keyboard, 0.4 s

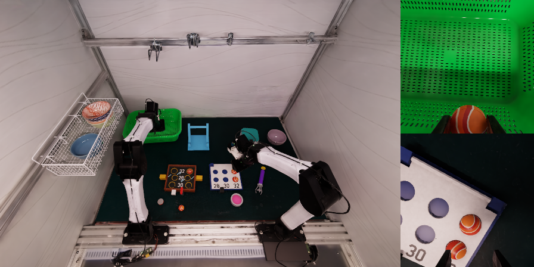R 194 784 432, -13 96 24, 87 0 49, 41. L -264 732 669, -8 84 53, 99 1 13, 33. Camera 874, -1 76 65, 100 1 0

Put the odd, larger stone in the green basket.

L> a29 f28 w26 x4
